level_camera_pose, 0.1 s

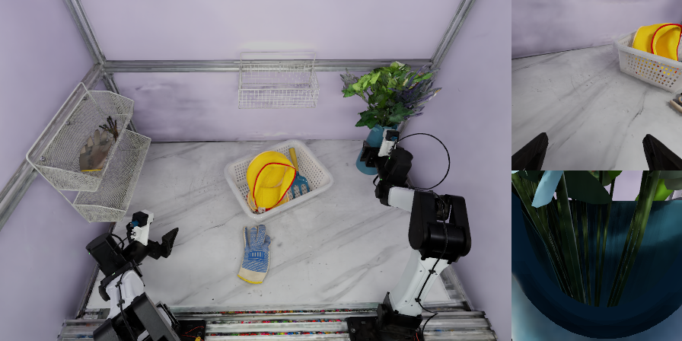R 441 691 690, 9 10 99, 100 -1 -9, 84. L -290 750 395, 40 28 87, 91 -2 -41, 92. Camera 877, 0 77 64, 100 0 0
R610673423509510599600499491084 L428688349540528587591498459092

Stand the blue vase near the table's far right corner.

R610676425509502600600498491065 L428688349540528587591498459093
